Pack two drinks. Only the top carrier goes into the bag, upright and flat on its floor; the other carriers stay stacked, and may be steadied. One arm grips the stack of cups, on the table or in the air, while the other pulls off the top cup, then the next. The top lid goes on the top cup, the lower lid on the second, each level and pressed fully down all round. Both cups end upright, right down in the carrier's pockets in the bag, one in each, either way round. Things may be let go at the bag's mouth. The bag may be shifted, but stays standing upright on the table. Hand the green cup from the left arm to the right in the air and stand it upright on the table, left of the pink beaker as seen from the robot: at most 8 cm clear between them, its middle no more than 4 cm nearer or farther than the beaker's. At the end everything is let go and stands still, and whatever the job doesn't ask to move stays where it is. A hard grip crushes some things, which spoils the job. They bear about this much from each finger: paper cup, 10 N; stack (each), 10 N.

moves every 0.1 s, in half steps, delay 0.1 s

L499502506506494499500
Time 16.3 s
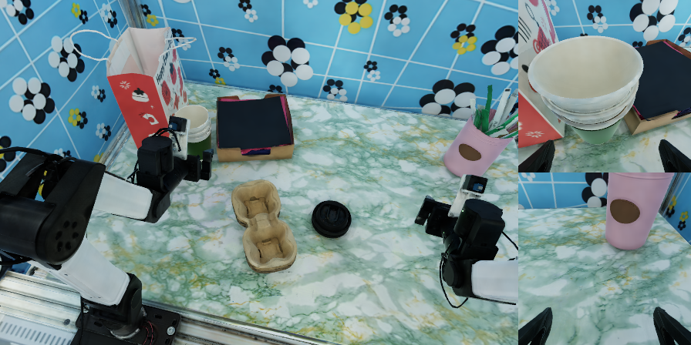C553 R608665354533542585594497465094 L458660391521539590597499477094

L501504512512488499500
L499504521520480499500
L500498527528476498500
L496484534538470495500
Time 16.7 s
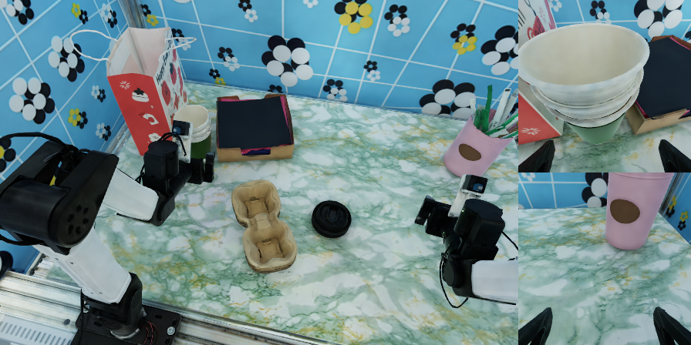C553 R608665354533542585594497465094 L459665392516537591598502482094

L490472537543468492500
L489464542545468492500
L488454546547468491500
L491448551545474492500
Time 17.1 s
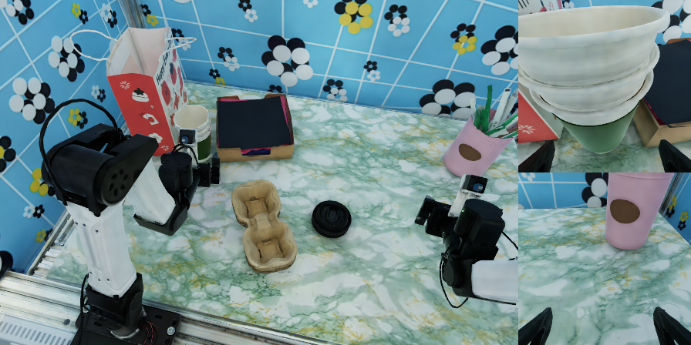C553 R608665354533542585594497465094 L458669396504526596600504495094

L491450551539480491500
L490454545533486492500
L493462541527490494500
L496472526520494497500
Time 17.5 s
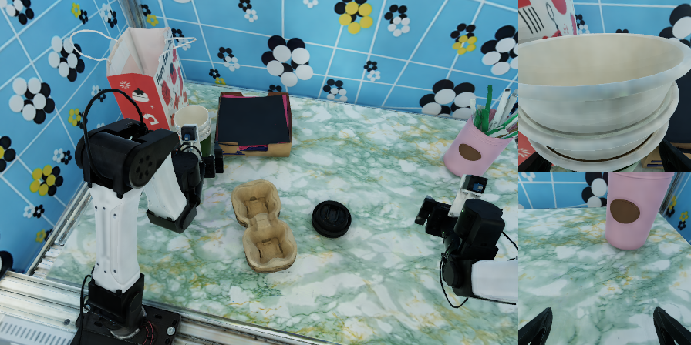C553 R608665354533542585594497465094 L459666403498513599600501502094

L493478516514496499500
L492482510510496500500
L492486508506496501500
L492488508506496501500
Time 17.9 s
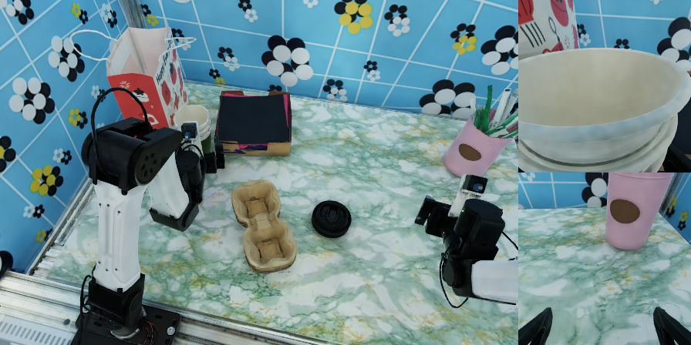C553 R608665354533542585594497465094 L459665404498510599600500502094

L492490508506496501500
L493492506504496501500
L495496503
L496498501
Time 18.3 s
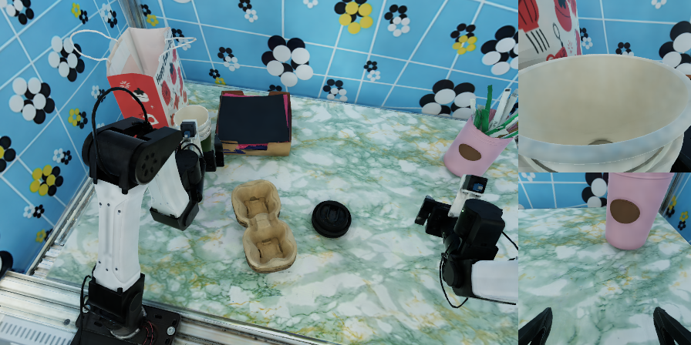C553 R608665354533542585594497465094 L458664405496508600600501504094

L498498500
hold
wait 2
L500500498500500500495
L499498494498500500495
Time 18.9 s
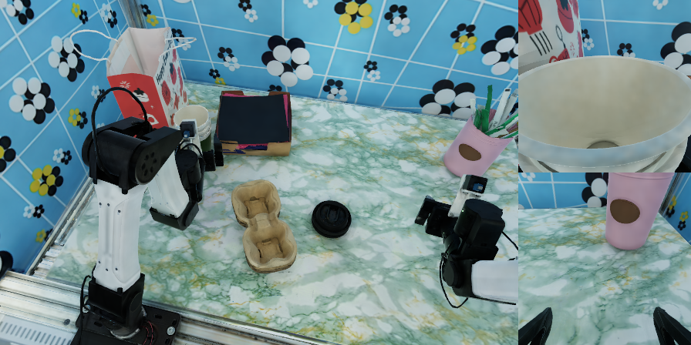C553 R608665354533542585594497465094 L458664405496507600600501504093

L499498494498500500495
L499498494498500500495
L499498494498500500495
L499498494498500500495
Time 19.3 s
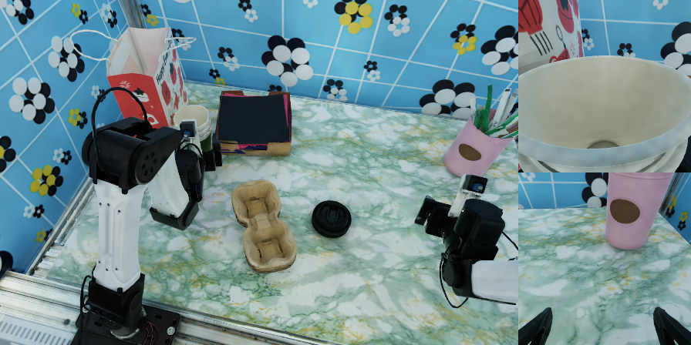C553 R608665354533542585594497465094 L458664405496508600600501504085

L499498494498500500495
L499498496500500500495
R484494502500494500500 L500496498500500500495
R468490503500490500500 L502498500500500500495
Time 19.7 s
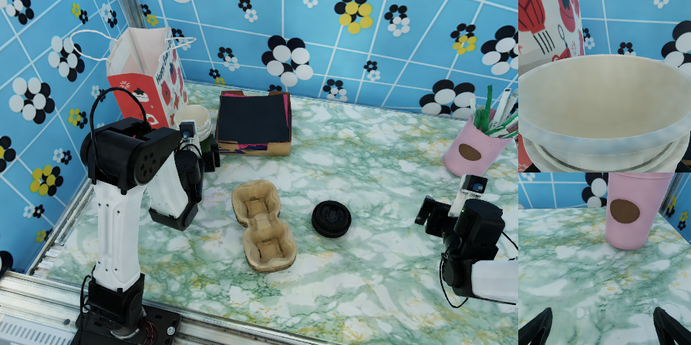C553 R608665354533542585594497465094 L457664404496508600600501504079

R429476504500478500500 L502498500500500500495
R393462508500466500500
R363452509500456500500
R348454508496450501500 L502498500500500500509
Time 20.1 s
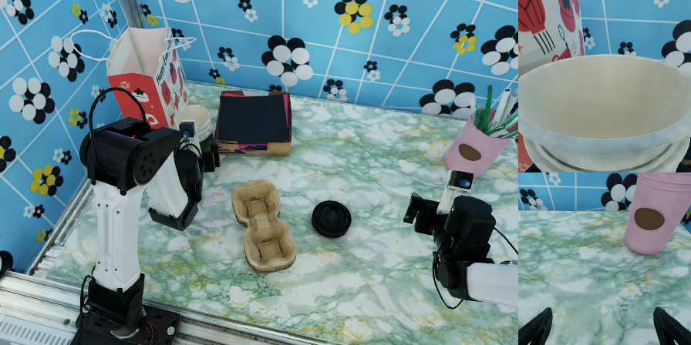C553 R594660355519541589598498480094 L457664404496508600600501504078

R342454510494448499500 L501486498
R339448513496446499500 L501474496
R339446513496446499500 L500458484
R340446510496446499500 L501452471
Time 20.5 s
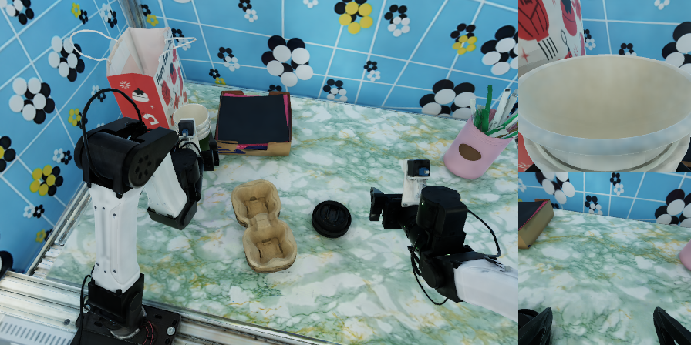C553 R567653358493542591600498509094 L457660403495508600600501505078

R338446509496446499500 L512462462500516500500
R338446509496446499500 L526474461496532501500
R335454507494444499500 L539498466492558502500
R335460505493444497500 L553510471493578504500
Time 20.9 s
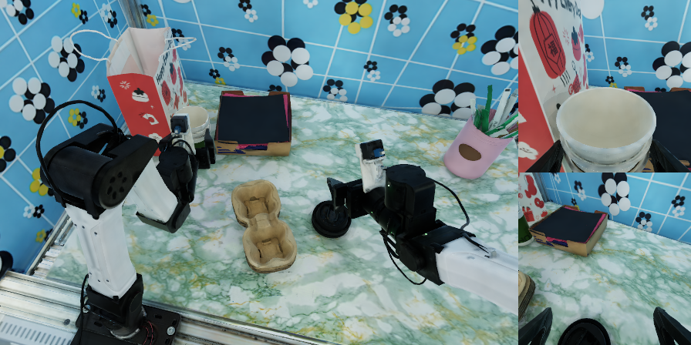C553 R541643360467541585593499536094 L458652397505506600600500495078

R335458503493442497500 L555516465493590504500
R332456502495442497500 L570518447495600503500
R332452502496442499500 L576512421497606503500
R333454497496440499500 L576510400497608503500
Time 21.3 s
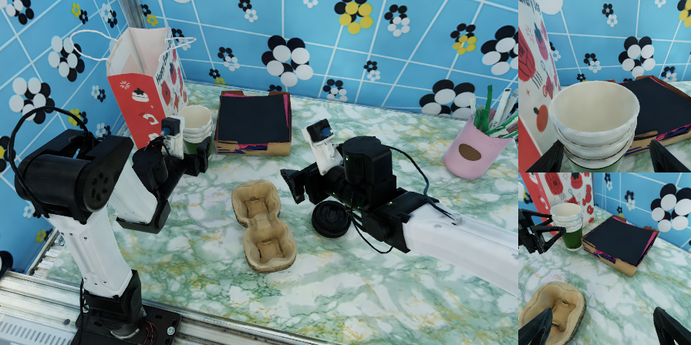C553 R514635363445542572579499561094 L460653393540508591592500460078

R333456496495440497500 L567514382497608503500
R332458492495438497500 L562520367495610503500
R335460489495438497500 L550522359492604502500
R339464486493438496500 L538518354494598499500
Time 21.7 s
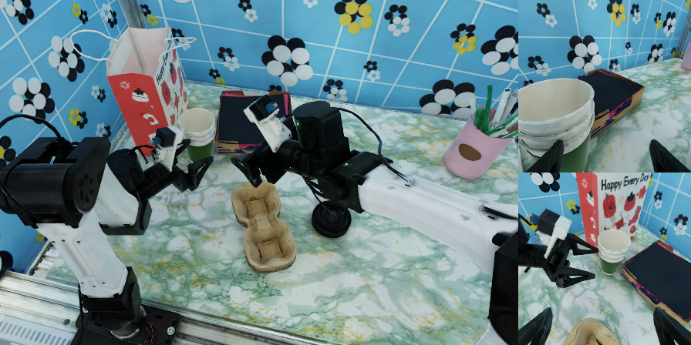C553 R486626366426541553558500581094 L465653379575510566566501425078

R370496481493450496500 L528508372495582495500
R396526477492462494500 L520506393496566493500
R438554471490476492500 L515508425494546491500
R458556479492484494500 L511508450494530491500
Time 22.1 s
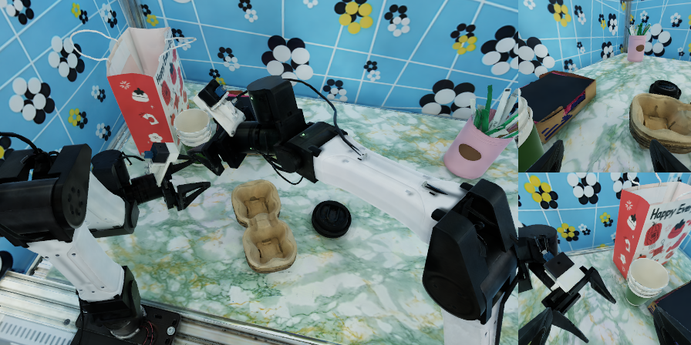C553 R468625365417542537541500591094 L467653365591509540540502408078

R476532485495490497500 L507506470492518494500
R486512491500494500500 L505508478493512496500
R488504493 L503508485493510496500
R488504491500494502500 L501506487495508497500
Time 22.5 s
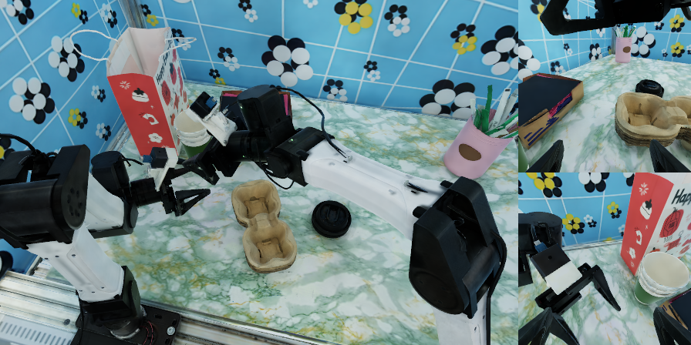C553 R467629365418544535540502592094 L468653362593508535535501406078

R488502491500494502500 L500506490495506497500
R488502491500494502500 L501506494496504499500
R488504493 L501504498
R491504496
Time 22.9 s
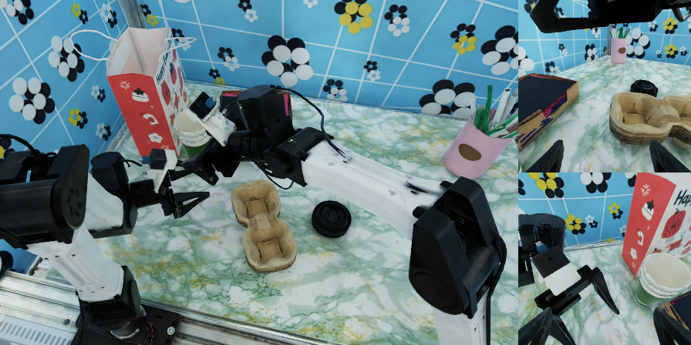C553 R466629364417544534538502592094 L468654361594507532532499405078

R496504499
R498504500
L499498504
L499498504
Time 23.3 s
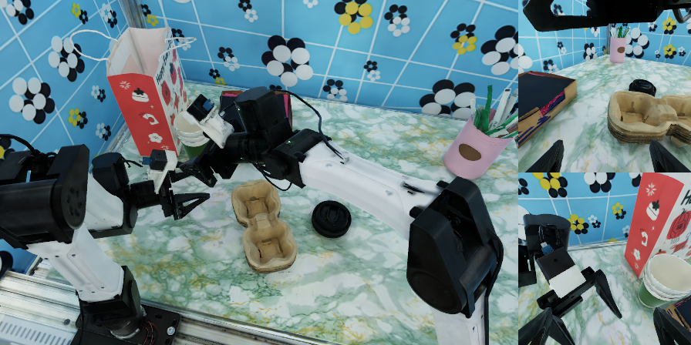C553 R465630363416544533537502593094 L468654361595508532532498405078

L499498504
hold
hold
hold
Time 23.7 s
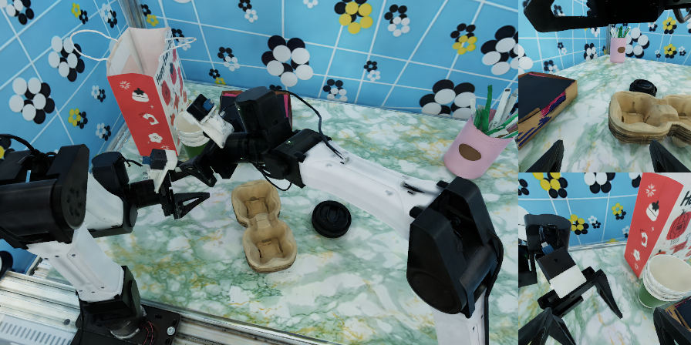C553 R465630363416543533537502593094 L468654361595508532532499405078

hold
R514490497 L500500500500500500517
R526480490 L500500500500500500517
R555460479 L502506508499492502509
R581434469 L505510513497484505500
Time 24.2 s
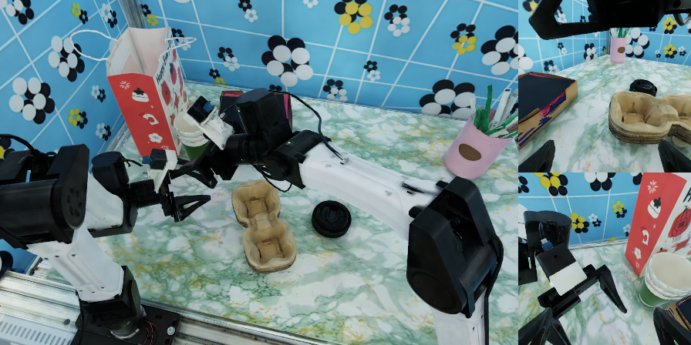C553 R466633362417546531537503593094 L468654361594508532532499405093

R583408469 L502520528493462512500
R577398476507502504500 L501528539489444515500
R549428482505500505500 L490526554489424515500
R531470483 L475516571495410515500
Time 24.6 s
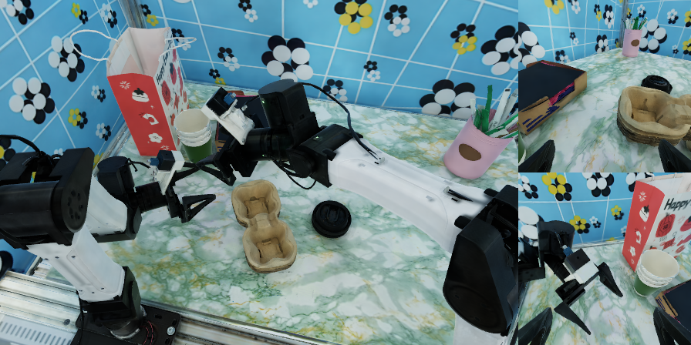C553 R476619360416542534538500593094 L470659364586517548549495413093

R522498487495500497500 L458508586499398513500
R518502490495500495500 L445502593502390510500
R517492492 L435496593505386505500
R515488494 L428498588507382503500
